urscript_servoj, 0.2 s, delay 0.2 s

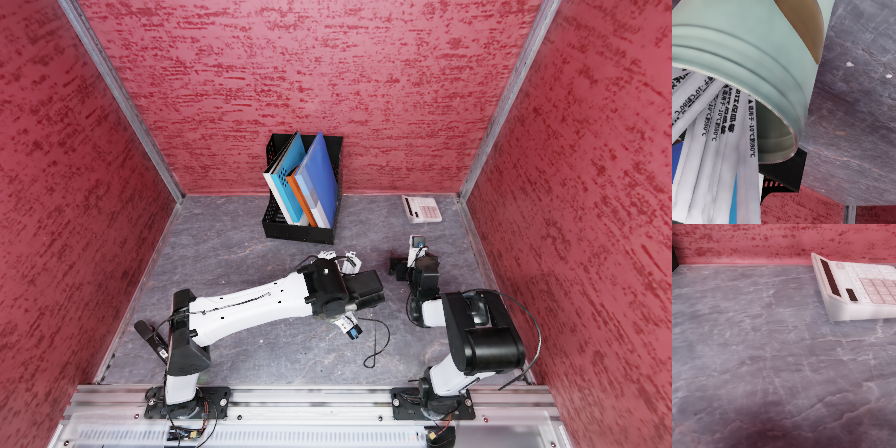R joints 3 90 21 49 2 2, 392 -292 101, 94 2 -34, 2 -100 0, 97. L joints -72 114 114 -86 -36 69, 212 -34 217, 58 13 -80, -56 78 -28, 33. Camera -130 -68 882, 64 0 -77, 0 -100 0
servoj([0.0534, 1.5699, 0.3678, 0.8558, 0.0328, 0.0274]) # right
rq_move(0) # right
servoj([-1.2616, 1.9961, 1.9934, -1.4982, -0.6328, 1.1960]) # left
rq_move(168) # left

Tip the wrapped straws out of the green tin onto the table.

servoj([-1.2847, 2.1001, 2.1410, -1.6272, -0.6596, 1.2625]) # left
rq_move(171) # left
